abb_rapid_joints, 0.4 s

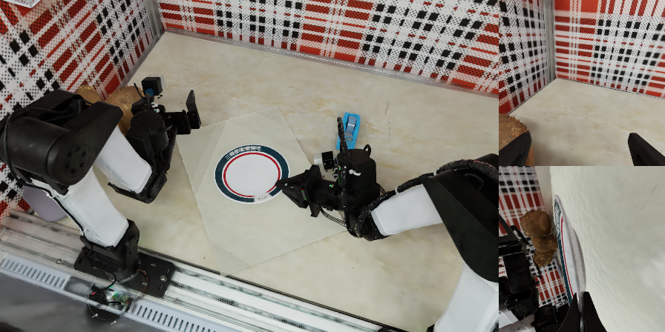R joints 40 109 36 42 -35 75, 263 39 42, 18 89 -42, -16 -39 -90, 3. L joints -4 92 10 80 -18 -5, 361 333 139, 97 26 -4, 26 -96 8, 93. Camera -125 -3 708, 52 16 -84, 29 -96 0
T_ROB_R: MoveAbsJ [40.2,109.5,36.3,42.4,-35.1,75.4], vmax, fine, tool0;
T_ROB_R: g_MoveTo 3.3;
T_ROB_L: MoveAbsJ [-3.5,91.6,9.7,79.9,-18.4,-5.3], vmax, fine, tool0;
T_ROB_L: g_MoveTo 92.6;

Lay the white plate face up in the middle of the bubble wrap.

T_ROB_R: MoveAbsJ [40.2,114.7,35.8,52.7,-32.5,76.2], vmax, fine, tool0;
T_ROB_R: g_MoveTo 34.2;
